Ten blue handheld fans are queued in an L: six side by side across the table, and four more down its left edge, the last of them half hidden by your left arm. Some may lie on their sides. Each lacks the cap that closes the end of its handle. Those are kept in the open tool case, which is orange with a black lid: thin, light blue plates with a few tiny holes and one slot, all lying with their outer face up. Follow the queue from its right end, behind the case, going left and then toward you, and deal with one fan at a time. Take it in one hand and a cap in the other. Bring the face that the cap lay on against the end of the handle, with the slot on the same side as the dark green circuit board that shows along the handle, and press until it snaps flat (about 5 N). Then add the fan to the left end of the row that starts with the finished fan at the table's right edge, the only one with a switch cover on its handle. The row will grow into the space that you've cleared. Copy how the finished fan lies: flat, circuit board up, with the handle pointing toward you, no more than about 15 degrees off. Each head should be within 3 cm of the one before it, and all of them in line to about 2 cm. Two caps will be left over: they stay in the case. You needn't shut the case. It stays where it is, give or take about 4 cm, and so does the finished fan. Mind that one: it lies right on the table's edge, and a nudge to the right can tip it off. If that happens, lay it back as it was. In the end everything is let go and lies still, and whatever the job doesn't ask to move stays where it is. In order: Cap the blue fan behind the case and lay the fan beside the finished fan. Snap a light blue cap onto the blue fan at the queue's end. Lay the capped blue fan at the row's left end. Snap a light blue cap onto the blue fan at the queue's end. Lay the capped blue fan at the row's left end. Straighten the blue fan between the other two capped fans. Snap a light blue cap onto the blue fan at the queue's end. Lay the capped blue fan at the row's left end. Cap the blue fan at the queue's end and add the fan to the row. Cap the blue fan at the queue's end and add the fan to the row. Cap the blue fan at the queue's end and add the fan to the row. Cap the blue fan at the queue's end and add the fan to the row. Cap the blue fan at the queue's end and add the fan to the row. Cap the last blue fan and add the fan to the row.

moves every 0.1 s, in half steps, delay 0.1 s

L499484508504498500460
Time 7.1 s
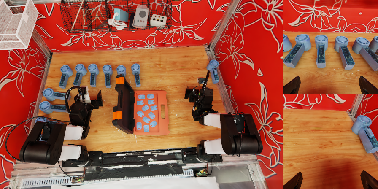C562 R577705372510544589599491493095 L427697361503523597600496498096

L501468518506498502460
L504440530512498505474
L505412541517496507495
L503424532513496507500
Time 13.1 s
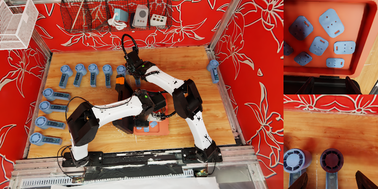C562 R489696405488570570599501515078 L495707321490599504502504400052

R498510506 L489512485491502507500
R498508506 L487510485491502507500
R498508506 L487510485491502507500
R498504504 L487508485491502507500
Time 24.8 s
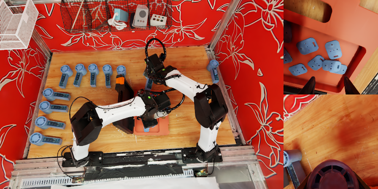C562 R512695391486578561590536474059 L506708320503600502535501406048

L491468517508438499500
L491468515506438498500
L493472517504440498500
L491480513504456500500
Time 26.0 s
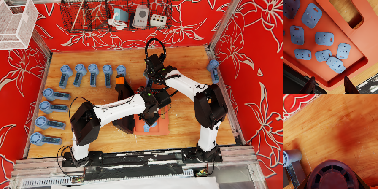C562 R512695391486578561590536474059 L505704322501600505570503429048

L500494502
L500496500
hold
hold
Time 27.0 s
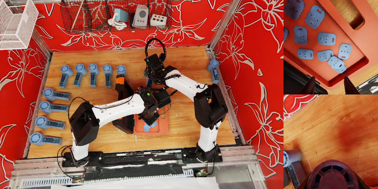C562 R512695391486578561590536474059 L504703323501600506571503429048

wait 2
L500502494498512500500
L503502490498524502500
L503502486496536502500
L505500484496544502500
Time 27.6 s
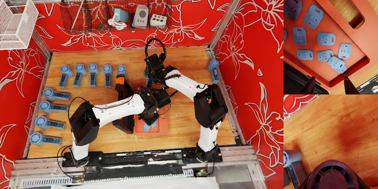C562 R512695391486578561590536474059 L504703323501600506568504426048

L503500484496550504500
L502500480494554504500
L502502480494556504500
L502502480492556503500
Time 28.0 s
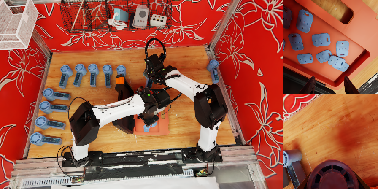C562 R512695391486578561590536474059 L504703322501600506551505414048

L508510481492554501500
L513518483492554499500
L511528483492540499500
L509534485492528501500
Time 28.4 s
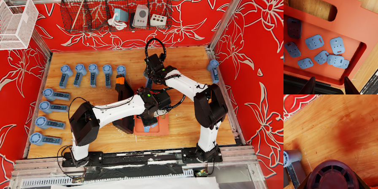C562 R512695391486578561590536474059 L505704321502600505529504404048

L505538486492516501500
L507536489492510501500
L505538486492508503500
L505536486492506503500
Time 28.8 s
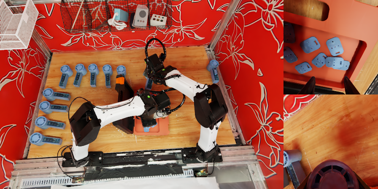C562 R512695391486578561590536474059 L504706321502600504522503403048

L501540486492506505500
L499538486490504505500
L501534486492504505500
L503528486492504503500
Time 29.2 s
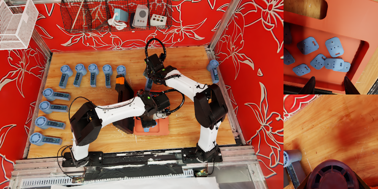C562 R512695391486578561590536474059 L504708321501600503522503402048

L503524488492504503500
L503524488492504503500
L503522488492504503500
L503522488492504503500
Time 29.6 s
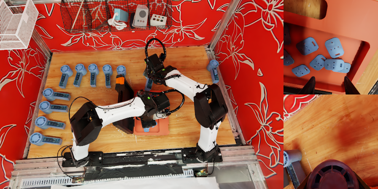C562 R512695391486578561590536474059 L504709321502600503522503402048

L503520488492504503500
L503512492496502502500
L502504496
hold
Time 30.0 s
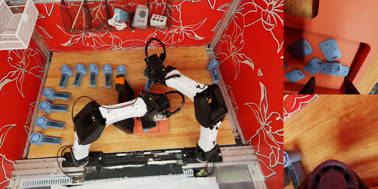C562 R512695391486578561590536474059 L504712319500600500520500402048

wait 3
L502508500
L502518498502502500500
L502522498
L502522498
L502520502
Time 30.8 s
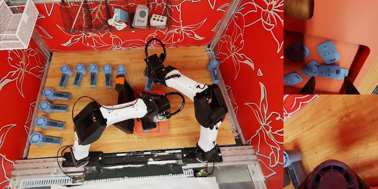C562 R512695391486578561590536474059 L505713319501600500519500402048

L500520502
L498522502
L498518502
L498516502
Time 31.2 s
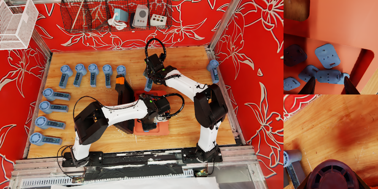C562 R512695391486578561590536474059 L505716318501600500519500402048

L498514502
L496512502
L498510502
L498508502
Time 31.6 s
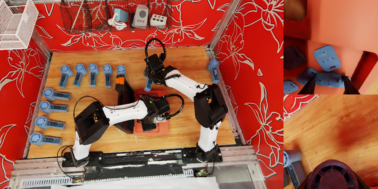C562 R512695391486578561590536474059 L505717318501600500519500402048

L498506502
L496506502
L496506502
L496506500
L496504502
L498504502
L498502500
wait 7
L498502500498500502484
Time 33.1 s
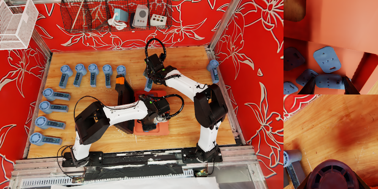C562 R512695391486578561590536474059 L505718318501600500519500402048

L498502500498500502484
L498502502500500500490
L498502502500500500493
L498502502500500500493
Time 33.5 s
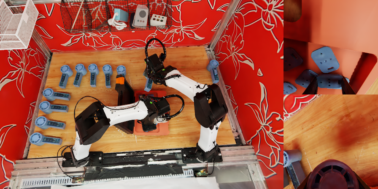C562 R512695391486578561590536474059 L505718318501600500519500402039

L498502502500500500493
R516500495493506508490 L498472500500498500504
R533500491489512515490 L496442500500496500500
R533498489489512515490 L496440500500496502490
R539496483486514519490 L511422509505486488490
R540492477486514521490 L521412514512476477504
R542484471486516525490 L529402518517466467500
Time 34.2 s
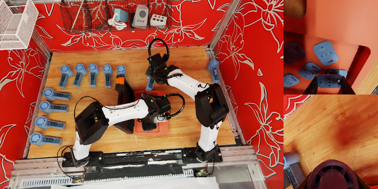C562 R515697391485580558586539468059 L505714318498600499520499402039

R546482472486518527490 L534388523519460457500
R547482470488520527490 L538388525522458452500
R545486467488520527490 L536398523522456452500
R541488465488520527490 L534406523520456451500
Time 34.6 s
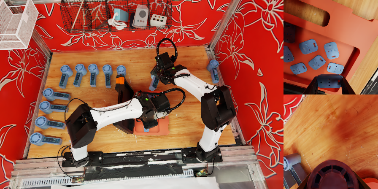C562 R522695389481582555579546458059 L507704319511599507536502407039

R539486465490522529490 L534408523518456449500
R539486463492522529490 L534406525518456447500
R539486461494524530490 L536404525518456445500
R537484463496524530490 L538402525518456443500
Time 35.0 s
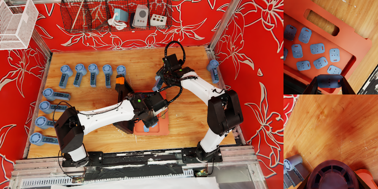C562 R528695384478582552568551448059 L509697322524596516554501416039

R535484465499526532490 L538402523518456443500
R533486464502526530490 L536402523517458441500
R531488462502526530490 L536402523517458439500
R529490462504528530490 L534400525515458439500
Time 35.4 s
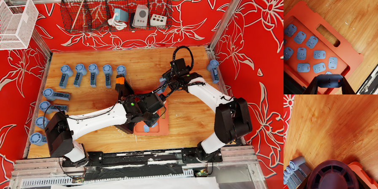C562 R534695378476581553555557439059 L511692323536589528568495427039

R529492462504528530490 L534400527515458437500
R529496460504528528490 L534398527513458435500
R527496460504528526490 L530398526513458435500
R527498460506528525490 L530396526513460433500
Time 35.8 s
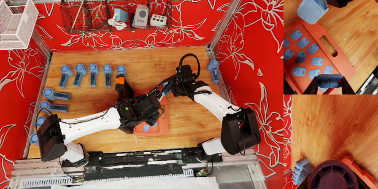C562 R538696372474578557541562433059 L513687325546580538578483440039

R527500460506530525490 L530396528513460433500
R529504462506530521490 L530398530511460431490
R531504464505532518490 L530398532511462431504
R524500478505524514490 L524404526511472443500
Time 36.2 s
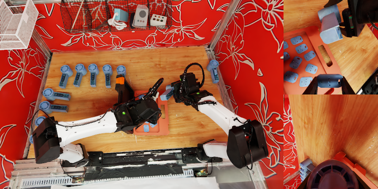C562 R542697364474575560526566429059 L516683328553569549583469454039

R520500479505520512490 L526418526510478451500
R517502483505518510490 L528428524509484457500
R518506479503516508490 L527440520509488463500
R515504483504512506490 L525452520508490471490
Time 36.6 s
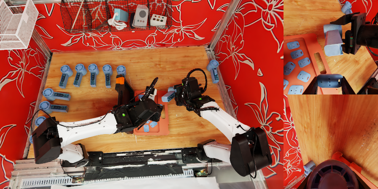C562 R544698361476574563517567428059 L518680331557560556582458461039

R511500487504510504490 L523460520508492477504
R509500489504508504490 L519462520508494481500
R507502489504506502490 L517462519505494482500
R507504487504504502490 L517460517505496482500
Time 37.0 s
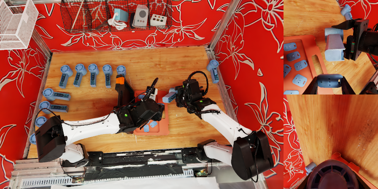C562 R545698360478573565513568428058 L520682332558559557582456463039

R505504488 L517458517505496482500
R505502490 L517450517508496481500
R504500494 L515444515508496479490
R502500494 L515440515508496479490
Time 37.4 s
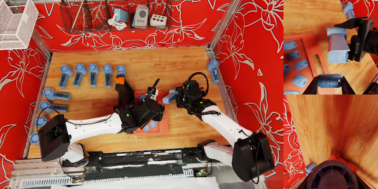C562 R546698359478573565513568428058 L521685332557560557582457463039

R502500494 L513440515508496479504
R502502494 L513442515508496479500
R502500494 L513442513508496479500
L511446511507496483500
